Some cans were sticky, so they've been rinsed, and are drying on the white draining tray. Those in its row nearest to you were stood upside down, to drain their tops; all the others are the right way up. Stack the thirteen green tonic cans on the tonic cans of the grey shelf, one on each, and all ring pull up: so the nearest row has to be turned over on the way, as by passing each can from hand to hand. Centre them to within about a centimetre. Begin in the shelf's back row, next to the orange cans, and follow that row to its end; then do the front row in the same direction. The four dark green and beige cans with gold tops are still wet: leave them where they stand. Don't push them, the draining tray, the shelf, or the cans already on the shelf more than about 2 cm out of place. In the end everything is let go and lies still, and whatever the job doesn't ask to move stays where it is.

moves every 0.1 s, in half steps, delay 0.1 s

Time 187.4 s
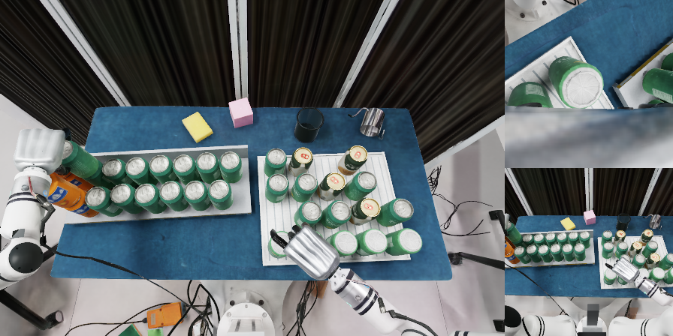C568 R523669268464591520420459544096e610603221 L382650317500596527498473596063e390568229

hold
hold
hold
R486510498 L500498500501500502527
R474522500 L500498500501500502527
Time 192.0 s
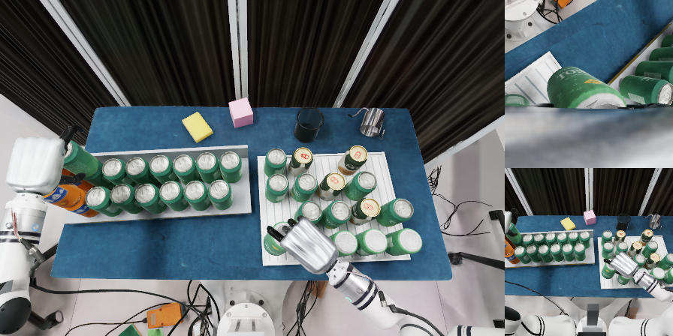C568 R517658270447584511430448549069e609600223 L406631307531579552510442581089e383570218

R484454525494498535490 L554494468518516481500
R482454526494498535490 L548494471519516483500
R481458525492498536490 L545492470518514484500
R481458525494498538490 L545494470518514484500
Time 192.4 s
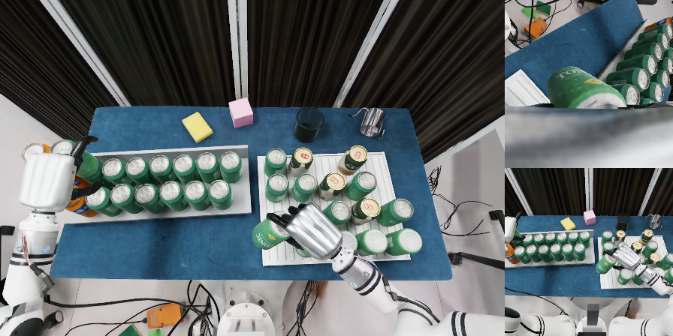C568 R514651275427568504444437553069e607602226 L417628301547567558511431571089e380580217

R483460523492496536490 L546492472518514484500
R483460523492496536490 L545494473516514485500
R483460523492498536490 L546492472516514485500
R481462522491498537490 L545492470516514485500
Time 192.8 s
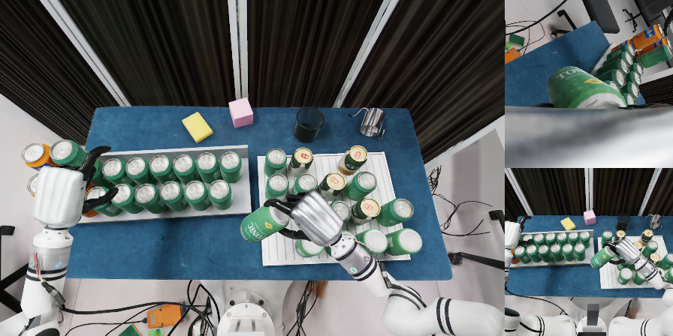C568 R511645279412548497460429558069e605607229 L427626295559553560510421560089e378591216

R483462523491498537490 L545492470518514484500
R484462525491496537490 L545492470518514484500
R484462525491496537490 L546492472516514485500
R484464522492498536490 L546492472516514485500
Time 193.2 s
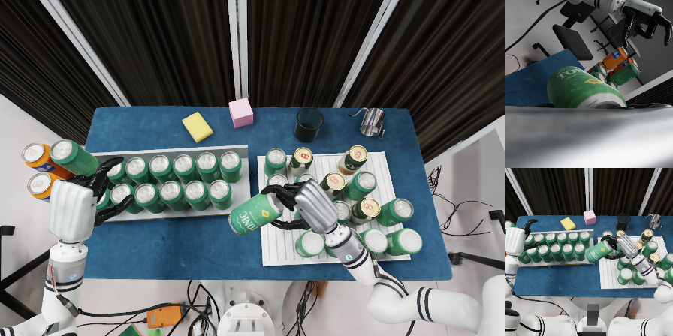C568 R508639284403523492477427565069e600614232 L436624290570539559507413549090e379603217

R483464521491498537490 L548492471516514485500
R483464521489498539490 L548492471516514485500
R483464521492498539490 L552490473518514484500
R483466521492496539490 L553490474518514484500
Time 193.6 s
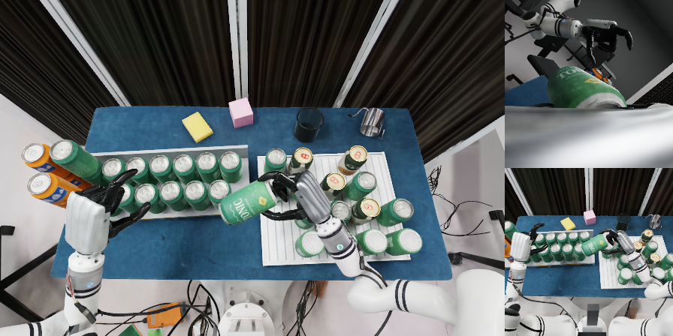C568 R505634288401496489495430571069e595622234 L446622284579524556501407538090e383614218

R482466519491496537490 L556490474516514485500
R481466517490498536490 L557490476516514485500
R477468513491498535490 L559492482515512486500e536560505
R477470510492498532490 L561496488514510489500e538558503
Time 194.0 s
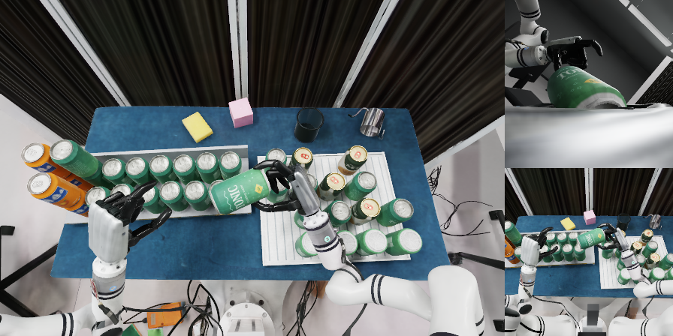C568 R500629292405471488510437577069e587629235 L458620280586510550495404527090e389624221

R478474504494498525490 L555500496511508491500
R480478500497500520490 L551500501508508491500
R489484499500500513490 L533500500505504496500
R491486495500500507490 L527502502
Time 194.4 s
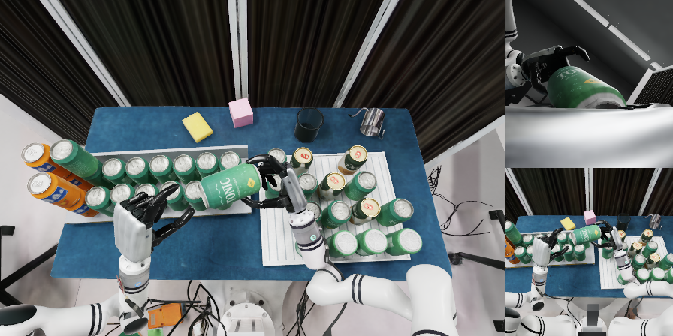C568 R496626293410458488517442579069e581634236 L467620280588503547491403522090e395632223

R492488496 L526502505502502499500
R491488495 L525502503
R492488496 L519502505
R492488496 L516504508
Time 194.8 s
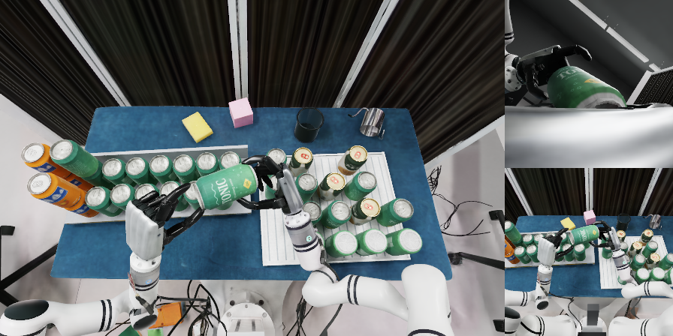C568 R494626292410458489517442579069e580635236 L471620281589502546491403521090e399634225

R492490493 L516504508
R495490494 L512504506
R495490494 L512504506
R494492495 L513504507
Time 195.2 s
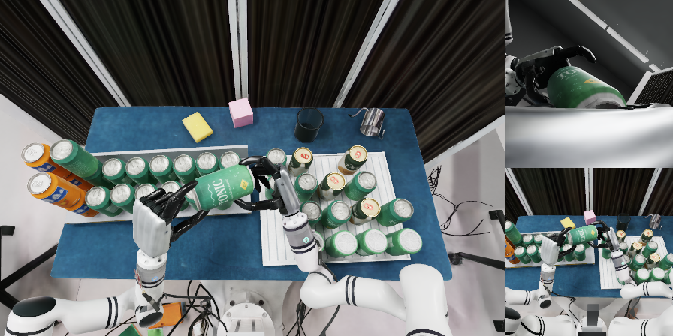C568 R493625292410458489517442579069e579635236 L474621282589502546491403521090e401635226

R494492495 L512502506
R498492497 L507502502
R500492497e496494508
R502492499e496494508
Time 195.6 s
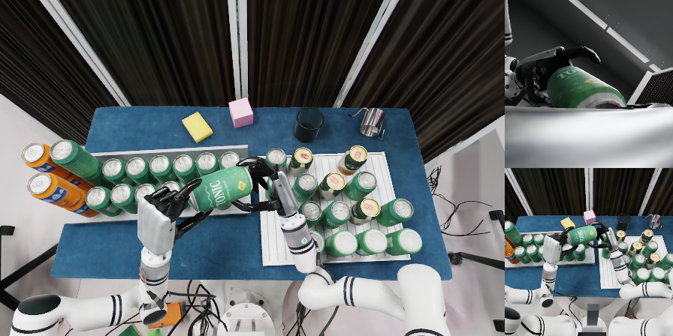C568 R492625291410458489518442580069e578636236 L475621283589502546491403521090e402636227

R500492497
R502494499
R502494499
hold
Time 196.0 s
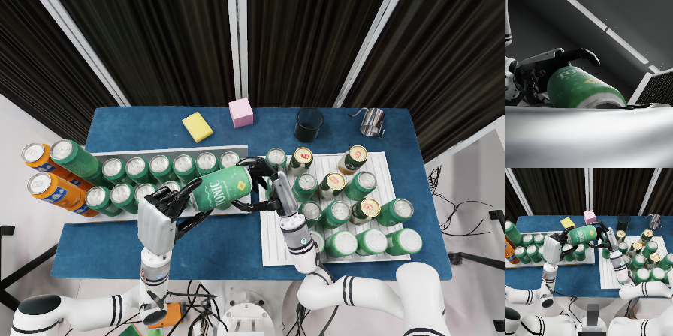C568 R492625291410457489518442579069e578635237 L475621283589502546491403521090e402636227

hold
hold
hold
hold
L500500500500500500460
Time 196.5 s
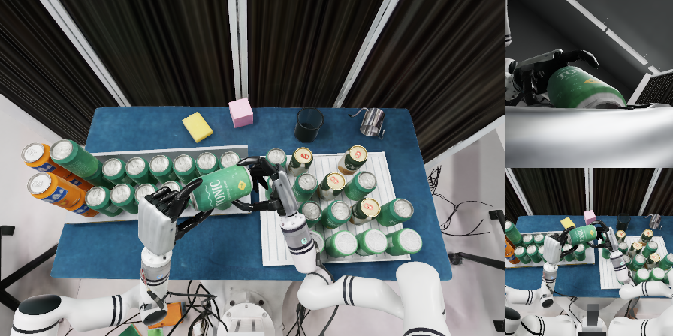C568 R492624291410457489518441579069e578635237 L475621283589502546491403521090e402636227

L500500500500500500460
L500500500500500500460
L498500501500500500460
L498500501500500500460
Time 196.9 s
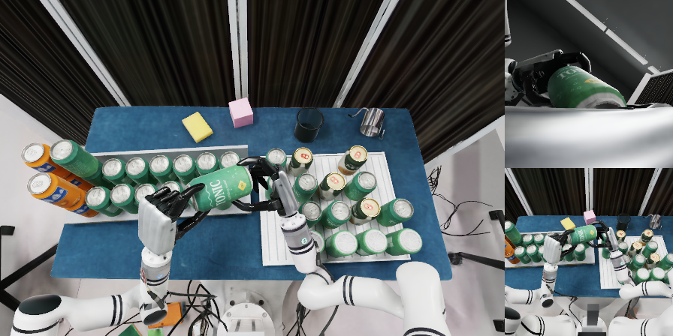C568 R492624291411457489518441579069e578635237 L475621283589502546491403521062e402636227

L500498500500500500460
hold
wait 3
R500502500500500500531
R500502500500500500531
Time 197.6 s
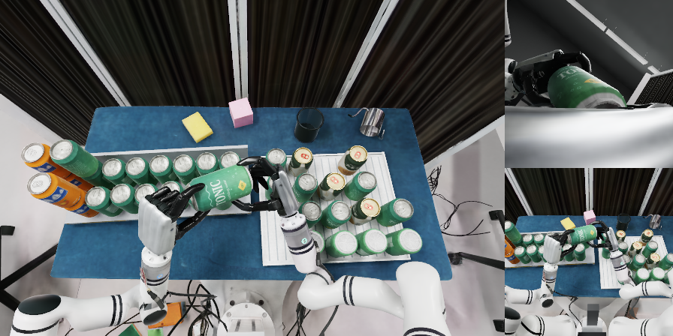C568 R492624291411457489518441579069e578635237 L475621283589502546491403521062e402636227

R500502500500500500519
R500502500500500500506
hold
hold
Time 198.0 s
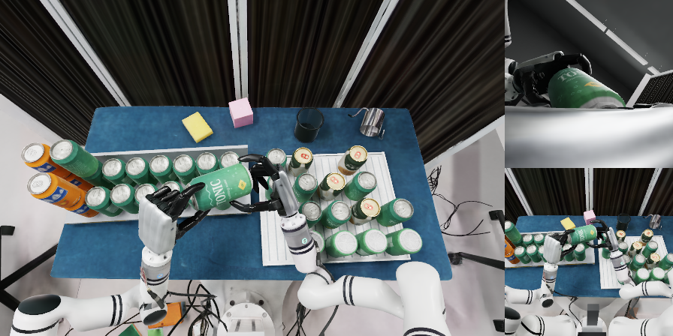C568 R492624291411457488518441579085e579635237 L475622283588502547491403522062e401636226

hold
R517504509 L494498495
R535506519 L488498491
R554512527499502496500 L480498493
R562514528 L474498495
R566518523502502486500 L461504502493498508490
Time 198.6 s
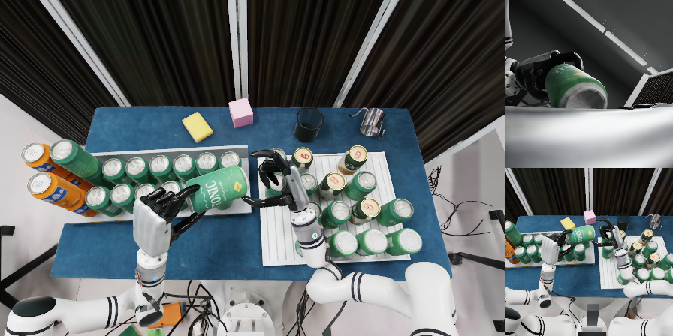C568 R502626295411456488518442580085e584631237 L472621282589502546491403521062e398633225

R565520513504504476500 L450508508489498516490
R556524504506504468500 L442516520486496521490
R545528496506504465500 L438520528483494523490
R537528489508502464500 L438522530482494526490
